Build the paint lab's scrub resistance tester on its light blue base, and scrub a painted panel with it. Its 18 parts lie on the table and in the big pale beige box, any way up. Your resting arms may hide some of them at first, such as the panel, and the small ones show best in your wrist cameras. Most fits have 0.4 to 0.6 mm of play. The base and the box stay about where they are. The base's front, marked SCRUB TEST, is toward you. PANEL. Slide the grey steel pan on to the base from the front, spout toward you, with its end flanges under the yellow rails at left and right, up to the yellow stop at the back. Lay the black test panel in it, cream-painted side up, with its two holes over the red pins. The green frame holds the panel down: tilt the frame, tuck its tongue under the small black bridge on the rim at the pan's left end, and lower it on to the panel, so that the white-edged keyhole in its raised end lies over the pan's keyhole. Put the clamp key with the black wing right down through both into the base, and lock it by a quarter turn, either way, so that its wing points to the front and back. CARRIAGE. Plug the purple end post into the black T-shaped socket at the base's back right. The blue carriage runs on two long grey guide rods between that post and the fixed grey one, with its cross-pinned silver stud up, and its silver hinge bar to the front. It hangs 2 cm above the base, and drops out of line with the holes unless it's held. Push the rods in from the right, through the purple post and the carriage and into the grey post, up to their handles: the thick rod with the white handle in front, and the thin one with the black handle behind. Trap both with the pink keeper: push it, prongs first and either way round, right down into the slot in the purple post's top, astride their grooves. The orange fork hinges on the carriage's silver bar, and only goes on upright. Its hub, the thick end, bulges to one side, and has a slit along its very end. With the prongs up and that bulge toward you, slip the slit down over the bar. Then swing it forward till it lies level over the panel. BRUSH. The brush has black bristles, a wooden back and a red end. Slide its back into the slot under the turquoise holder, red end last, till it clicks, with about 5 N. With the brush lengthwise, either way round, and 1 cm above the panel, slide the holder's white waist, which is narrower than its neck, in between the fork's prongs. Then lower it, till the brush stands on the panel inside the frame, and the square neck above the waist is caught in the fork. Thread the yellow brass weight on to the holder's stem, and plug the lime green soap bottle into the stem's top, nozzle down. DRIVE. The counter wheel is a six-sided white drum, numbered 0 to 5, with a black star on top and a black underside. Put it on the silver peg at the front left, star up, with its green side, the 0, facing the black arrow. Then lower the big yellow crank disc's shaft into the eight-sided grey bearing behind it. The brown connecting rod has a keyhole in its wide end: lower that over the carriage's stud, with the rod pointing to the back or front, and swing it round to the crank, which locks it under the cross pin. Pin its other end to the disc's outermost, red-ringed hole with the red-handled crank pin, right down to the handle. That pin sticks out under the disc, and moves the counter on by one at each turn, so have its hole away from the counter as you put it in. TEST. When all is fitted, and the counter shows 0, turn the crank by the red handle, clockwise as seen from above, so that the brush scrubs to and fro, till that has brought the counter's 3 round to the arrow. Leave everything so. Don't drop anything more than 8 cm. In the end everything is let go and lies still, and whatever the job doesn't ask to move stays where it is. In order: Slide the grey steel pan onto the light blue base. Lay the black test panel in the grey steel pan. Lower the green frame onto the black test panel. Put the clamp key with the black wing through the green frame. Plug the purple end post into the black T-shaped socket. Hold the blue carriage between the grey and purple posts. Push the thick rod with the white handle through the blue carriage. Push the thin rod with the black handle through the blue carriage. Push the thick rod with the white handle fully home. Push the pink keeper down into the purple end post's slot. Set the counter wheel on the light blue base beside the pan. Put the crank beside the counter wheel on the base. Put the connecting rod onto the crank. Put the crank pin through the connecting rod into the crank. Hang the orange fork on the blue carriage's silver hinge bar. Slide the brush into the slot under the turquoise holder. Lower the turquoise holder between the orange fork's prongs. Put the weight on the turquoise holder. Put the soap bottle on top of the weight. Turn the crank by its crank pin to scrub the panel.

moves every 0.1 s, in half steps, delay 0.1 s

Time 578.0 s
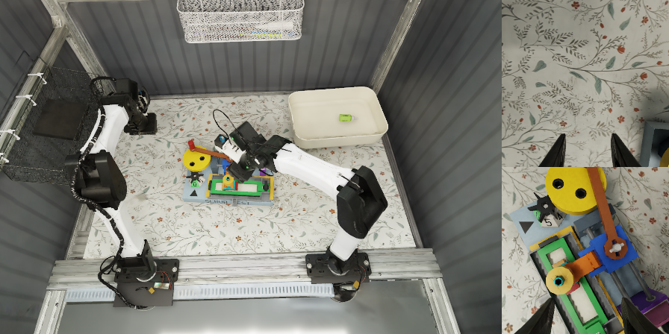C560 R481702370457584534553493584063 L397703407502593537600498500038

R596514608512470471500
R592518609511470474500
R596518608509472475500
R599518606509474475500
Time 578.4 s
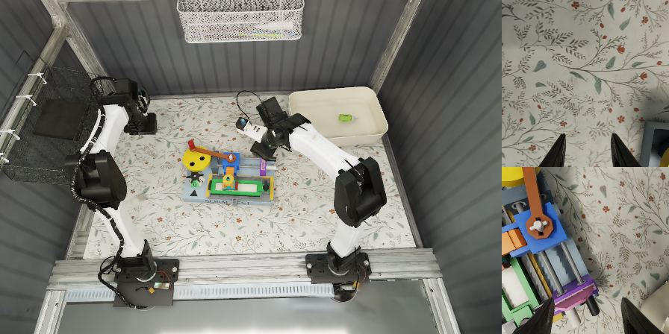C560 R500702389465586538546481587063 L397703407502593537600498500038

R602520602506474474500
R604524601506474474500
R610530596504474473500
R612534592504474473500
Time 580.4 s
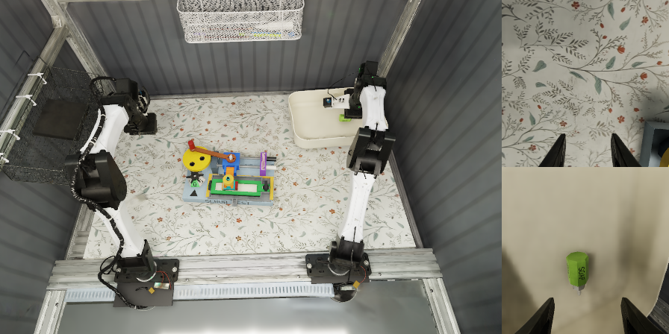C560 R586718440498591542504458591063 L397703407502593537600498500038

R500534496491498500500
R500534496491498500500
R500532496493498499500
R500520496
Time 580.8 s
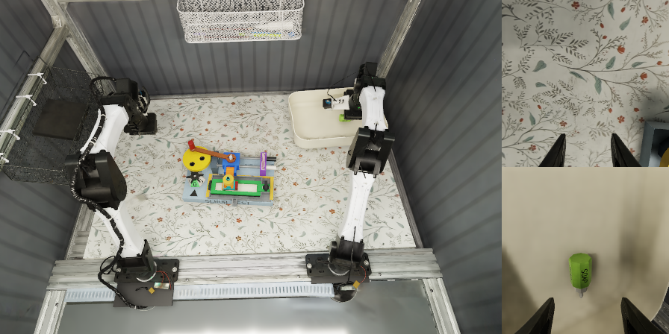C560 R586720439498592540504460592063 L397703407502593537600498500038

R501508497
R501504497
R499504498
R499504498
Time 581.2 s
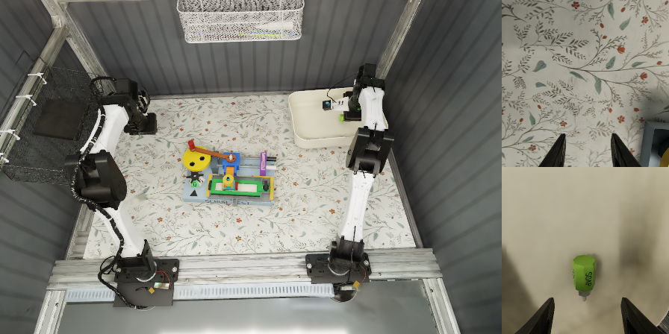C560 R586722439498592539503461592063 L397703407502593537600498500038

hold
hold
hold
R502494504
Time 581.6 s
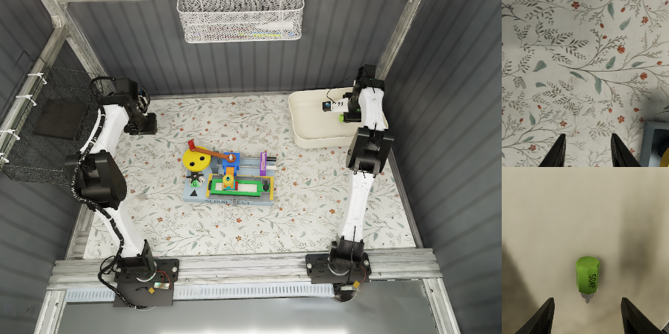C560 R586723438498593537503463593063 L397703407502593537600498500038

R502494504
R501494502
R499494503
R499494503
R500496500
R501496502
R500496500
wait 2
R500508504
R499520507500502500500
R498532510
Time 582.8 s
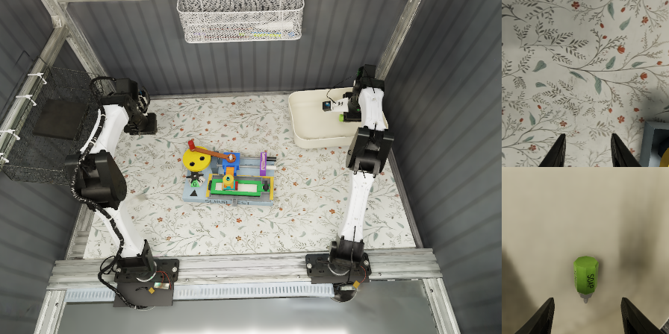C560 R586723439498592539503462592063 L397703407502593537600498500038

R498542510
R498548508496504502500
R497548511
R495548512496504502500
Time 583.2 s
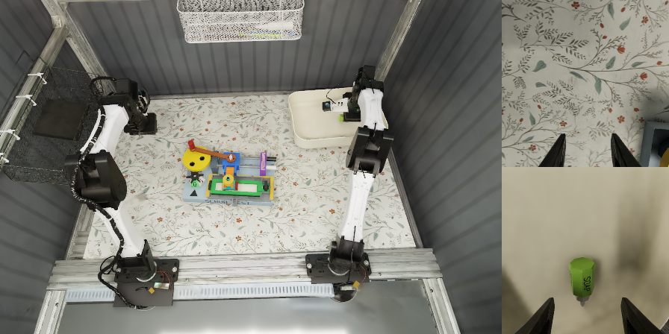C560 R586725441498592540503460592063 L397703407502593537600498500038

R496544514496504502500
R495534516
R495524516
R493520513
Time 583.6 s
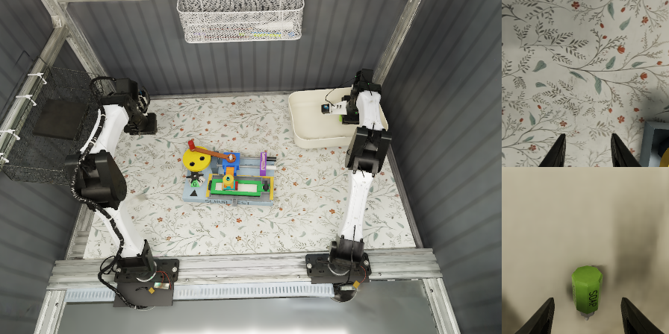C560 R587730441498592538504462592063 L397703407502593537600498500038

R494518510
R494516510
R495516507
R494518506
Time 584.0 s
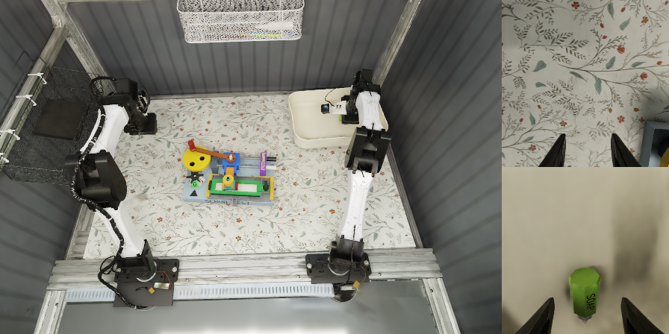C560 R587730442499592539504461592063 L397703407502593537600498500038

R494518506
R494518506
R495516503
R495510503
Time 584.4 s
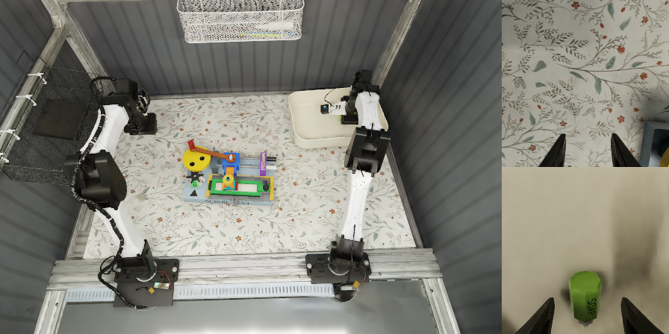C560 R586732442498592539504462592063 L397703407502593537600498500038

hold
R502494504
R502494504
hold
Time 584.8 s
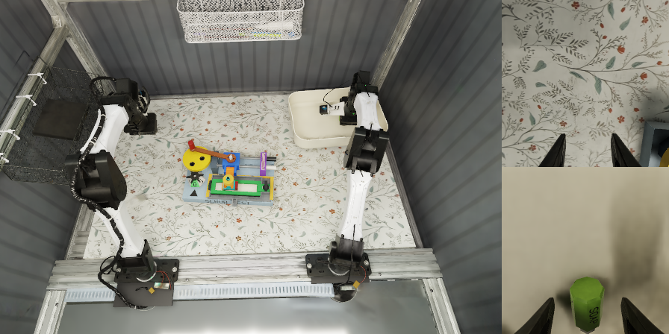C560 R586732443498592539505462592063 L397703407502593537600498500038

hold
R500504496
R500504496
R500504496
R500504496
R500504496
R501504497
R501504497
R501504497
R500504496
R501504497
R501504497
R501502497
hold
R499506498
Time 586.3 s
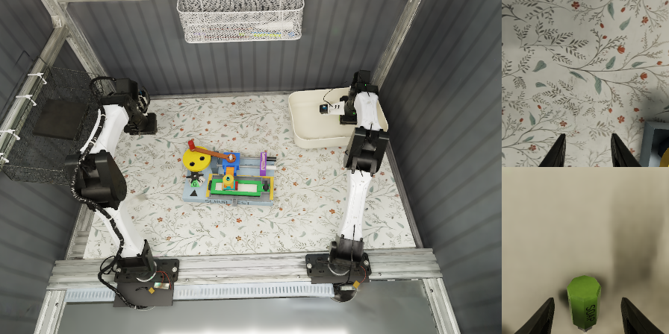C560 R586732443498592539505461592063 L397703407502593537600498500038

R502508499
R500510500
R501508502
R502508504
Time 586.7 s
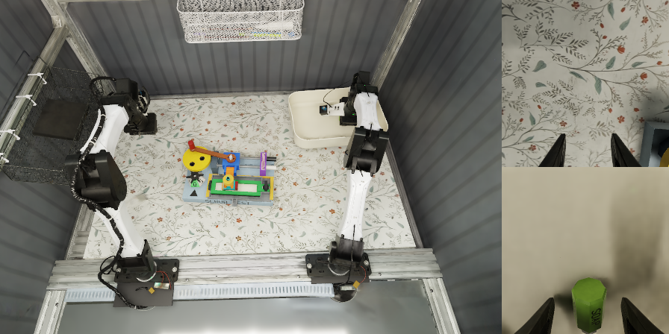C560 R586733442498593538505463593063 L397703407502593537600498500038

R503506505
R502502508
R500500500500500500500
hold
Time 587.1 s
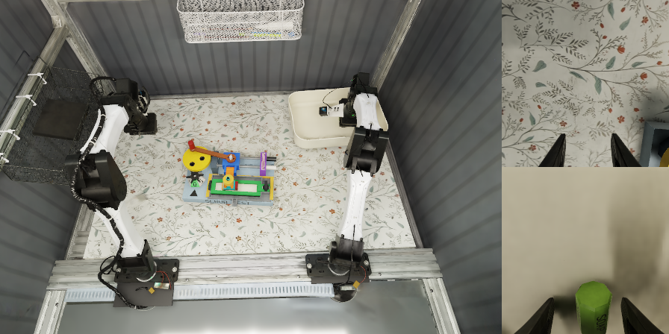C560 R586734442498593537505463593063 L397703407502593537600498500038

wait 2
R500500500500500500492
R500500500500500500492
R500500500500500500460
R500500500500500500460
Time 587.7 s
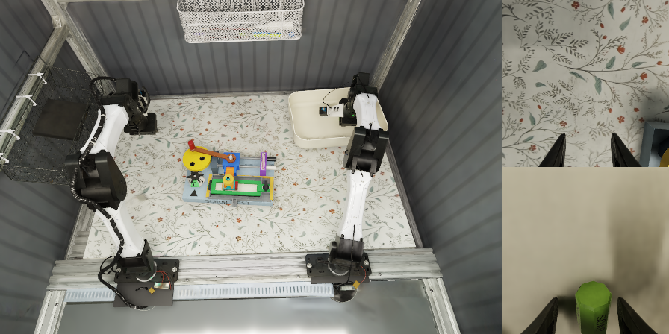C560 R586734442498593537505463593039 L397703407502593537600498500038

R500500500500500500461
R500500500500500500469
R500500500500500500469
R500500500500500500469
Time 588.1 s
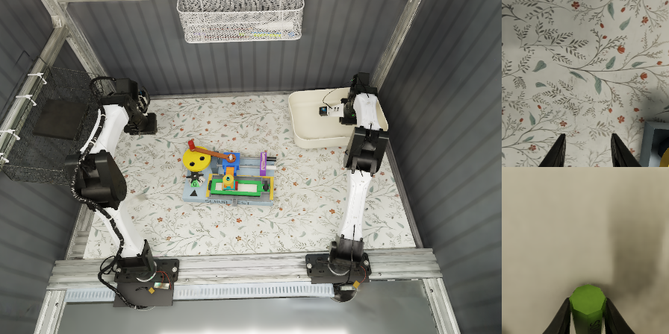C560 R586734442498593537505463593031 L397703407502593537600498500038

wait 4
R500488496 L513490495498514501500
R499476494 L528480492497528504500
R465442485500500516490 L548468479492552506500
R429408477500502530490 L569460472488572507500
R382380474503502548490 L580462464486586508506
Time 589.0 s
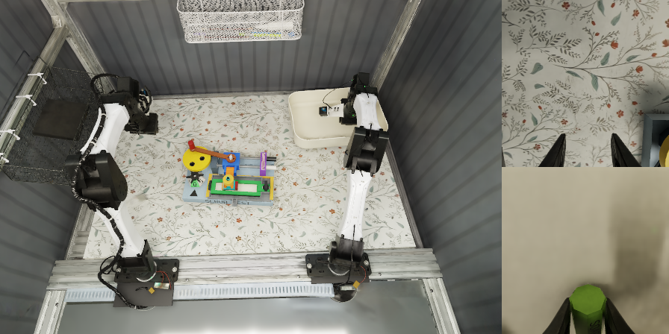C560 R585734441496594535506465593031 L401701406504594535599501487038

R347356482511504562490 L581474457481592508506
R328334488519504569490 L577494450477594508506
R323334483522504575490 L575502449475594509500
R333352471519504574490 L577508452478594510500
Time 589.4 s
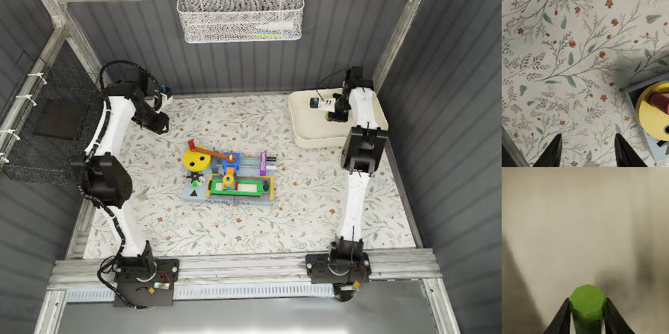C560 R565722436474590534517470594031 L413694403512595527585505447045

R340364468517504570490 L577508457481592508500
R349368463518504568490 L578512463483586507500
R350366460521504566490 L579518469484580504500
R354362451523504565490 L569522472486566503500
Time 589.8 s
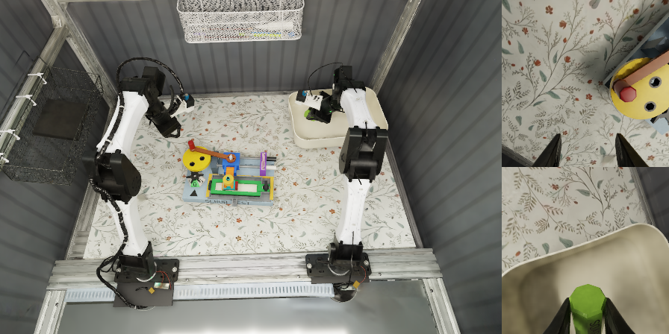C560 R542710428449579535529477593031 L425695400516598516554505416046

R356360447524504566490 L559524475486554503500
R361360443526504566490 L540520477487538500500
R365364438526504566490 L527514483490526498500
R369368429525504564490 L515508485492516498500
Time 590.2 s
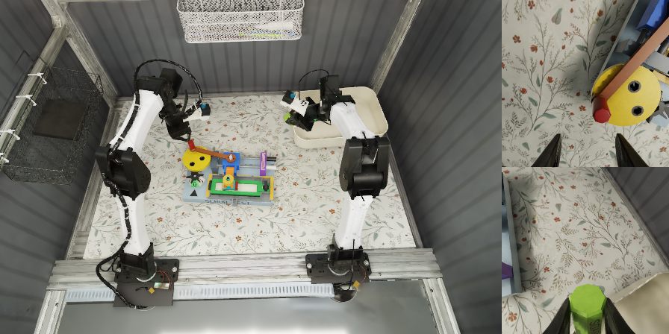C560 R522701415432562539538484591031 L434698399516598508531503405046

R372368426525502564490 L511506487492510498500
R378370420525504564490 L508504489494506497500
R384372414527504563490 L508504489494504497500
R392376408527506563490 L505506488492504498500
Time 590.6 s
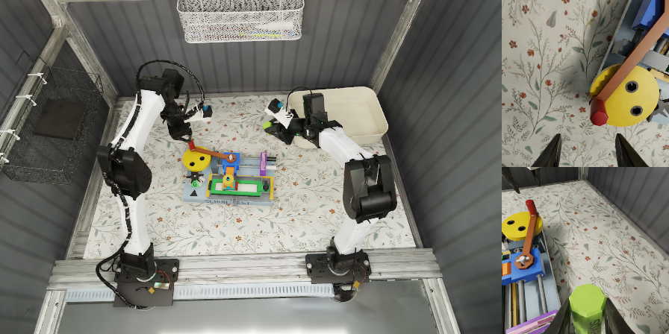C560 R502693400420543541543493590031 L435698398516599507527503404046

R399378409526510561490 L505506488492504498500
R405376408528512562490 L506504490494504497500
R412374407529512564490 L505504493495502496500
R411402389524502558490 L504500495
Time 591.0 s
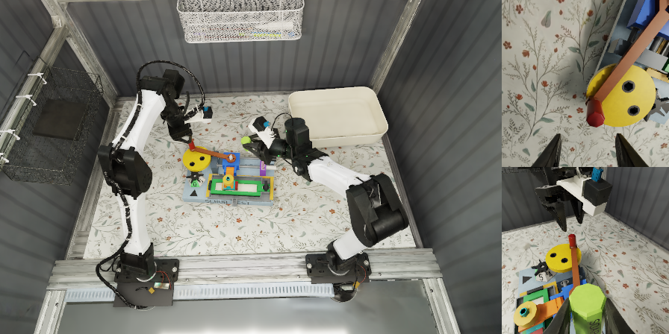C560 R484689381413525542544501590031 L436699397516599505526500403046

R410430374519492549490
R442458413514494535490
R477474460511500526490
R503468505513508520490
